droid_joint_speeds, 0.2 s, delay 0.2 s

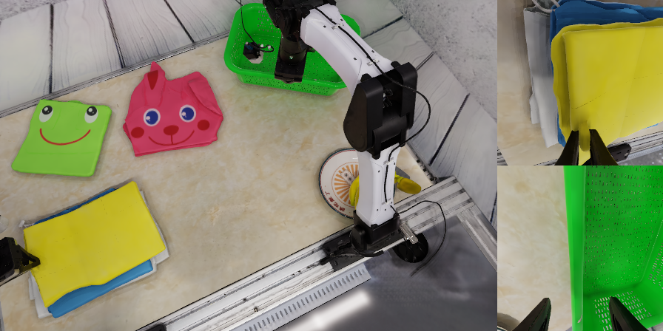R joints 2 121 113 -72 9 -54, 454 -320 137, 20 -15 -97, 79 -56 25, 55. L joints 29 97 74 -75 13 26, 256 401 104, 0 -26 -97, 6 -96 26, 9. Camera 4 2 809, 34 -15 -93, -42 -91 0

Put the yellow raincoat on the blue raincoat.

[0.00, 0.00, 0.00, 0.00, 0.00, 0.00, 0.37, 0.12, 0.16, -0.04, 0.16, -0.05, 0.15, 1.00]
